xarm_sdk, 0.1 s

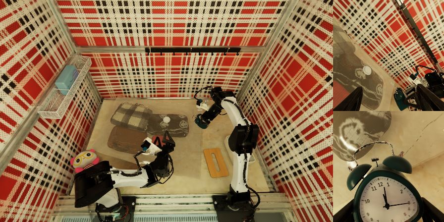R 453 -220 133, 7 25 -96, 73 -68 -13, 86. L 272 65 236, 100 3 2, 0 -61 79, 76. Camera -107 53 912, 63 -2 -78, -1 -100 1
right.set_servo_cartesian([452.8, -219.8, 132.9, -172.5, -13.3, 45.3])
right.set_gripper_position(793)
left.set_servo_cartesian([271.6, 64.5, 235.6, 88.6, -37.6, 92.6])
left.set_gripper_position(705)

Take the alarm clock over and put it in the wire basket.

right.set_servo_cartesian([440.9, -180.9, 181.0, -169.4, -19.8, 38.7])
right.set_gripper_position(695)
left.set_servo_cartesian([279.5, 57.2, 244.6, 87.1, -33.7, 94.4])
left.set_gripper_position(714)
